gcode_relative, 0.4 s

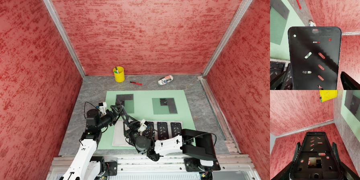R 225 138 189, 89 45 3, -10 26 -96, 74. L 283 176 193, 64 -71 -27, 10 -27 96, 94. Camera -86 87 883, 61 -1 -79, -4 -100 -2

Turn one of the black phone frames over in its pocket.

T1 G91 G1 X0.0 Y0.0 Z0.0 A0.0 B0.0 C0.0 S67.1
T2 G91 G1 X0.0 Y-0.2 Z-0.3 A0.0 B0.0 C0.0 S94.4
